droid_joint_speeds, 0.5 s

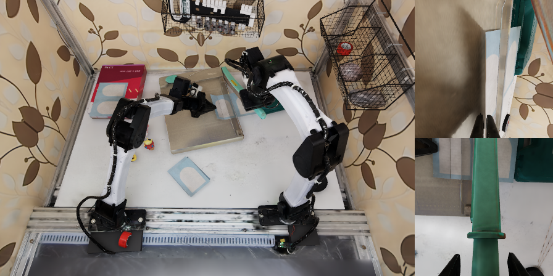R joints 21 98 99 -78 6 6, 334 -193 225, 25 -1 -97, 22 -97 7, 44. L joints -28 137 93 -2 43 -57, 458 -58 61, 16 -85 -50, 9 -50 86, 1. Camera -185 -30 919, 50 0 -87, -3 -100 -2

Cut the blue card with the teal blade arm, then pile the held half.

[0.00, 0.00, 0.01, -0.01, 0.00, 0.00, 1.00, -0.01, 0.00, 0.00, 0.00, -0.01, 0.00, 1.00]
